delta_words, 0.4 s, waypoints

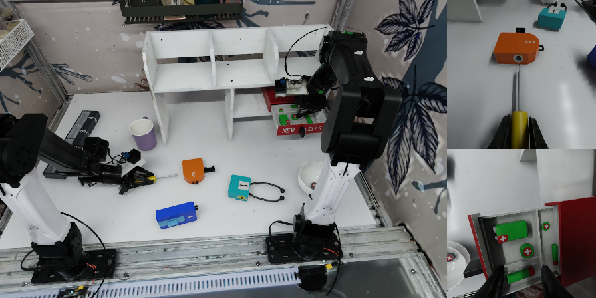R 234 513 606, -23 94 23, 4 -23 97, 41. L -247 691 466, 85 49 18, 21 -1 -98, 19. Camera 712, 0 76 65, 100 1 0

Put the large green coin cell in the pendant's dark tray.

R left 2 down 25 away 16 tipnear 4 ccw 1 tipright 2 open 1 L right 0 tipaway 0 close 19
